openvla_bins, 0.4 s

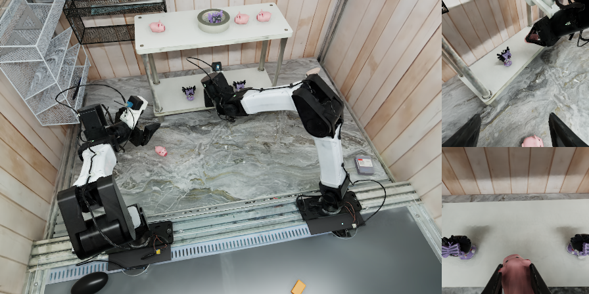R -22 -211 999, -18 -44 88, 98 -13 14, 28. L -230 -88 852, 54 -43 72, 76 61 -21, 71. Camera 831, 0 -58 -81

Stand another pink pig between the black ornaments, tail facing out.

117 111 148 139 146 163 26 103 190 177 115 118 117 202
